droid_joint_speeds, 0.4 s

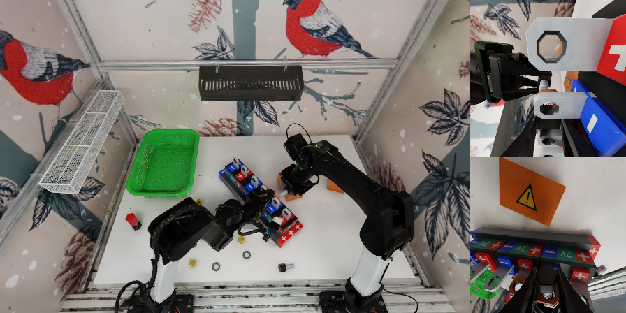R joints 25 105 95 -69 -6 78, 343 -132 147, 11 16 -98, -79 -59 -18, 26. L joints -46 113 39 75 8 91, 325 -63 138, 60 -80 -1, -1 1 -100, 31. Camera -111 72 887, 64 -1 -77, -2 -100 0

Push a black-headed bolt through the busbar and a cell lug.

[0.00, 0.00, 0.00, -0.01, 0.00, 0.00, 1.00, 0.00, 0.00, 0.00, 0.00, 0.00, 0.00, 1.00]
